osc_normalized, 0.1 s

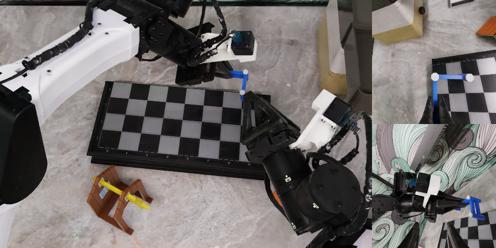R 302 -109 230, 93 35 10, 28 -52 -81, 34. L 418 -73 154, 10 -70 -71, -95 14 -27, 5. Camera -24 -11 731, 50 1 -87, 1 -100 -1

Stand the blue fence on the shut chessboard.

[0.000, 0.000, 0.000, 0.000, 0.000, 0.000, 0.27, 0.001, -0.003, -0.039, 0.034, 0.046, 0.012, 1.00]
